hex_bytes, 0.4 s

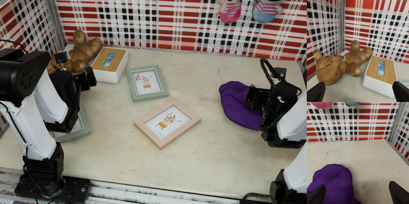R 380 570 644, 23 20 95, 97 -4 -23, 94. L -273 535 712, -15 1 99, 98 -10 15, 93. Camera 694, 0 70 72, 100 0 0

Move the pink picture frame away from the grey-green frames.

7D07DF7F88966AF7E318D7BB8D47646F070682D6F0
